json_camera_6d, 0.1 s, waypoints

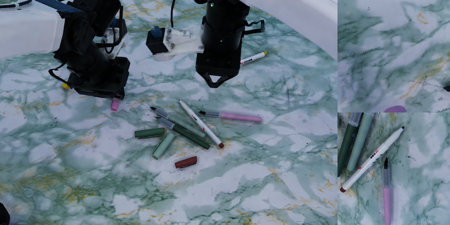R 80 -66 710, 0 49 87, 14 -86 49, 31. L -100 -36 783, 27 40 88, 93 11 -34, 17. Camera 707, 0 -50 -87
{"right": {"position": [0.080, -0.066, 0.710], "rotation": [-0.990, -0.123, 0.066, 0.139, -0.861, 0.489], "gripper": 0.031}, "left": {"position": [-0.100, -0.036, 0.783], "rotation": [0.233, -0.912, 0.338, 0.933, 0.112, -0.341], "gripper": 0.017}}

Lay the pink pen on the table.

{"right": {"position": [0.110, -0.048, 0.723], "rotation": [-0.990, -0.122, 0.070, 0.140, -0.861, 0.489], "gripper": 0.031}, "left": {"position": [-0.080, -0.074, 0.776], "rotation": [-0.077, -0.959, 0.274, 0.887, -0.191, -0.420], "gripper": 0.000}}
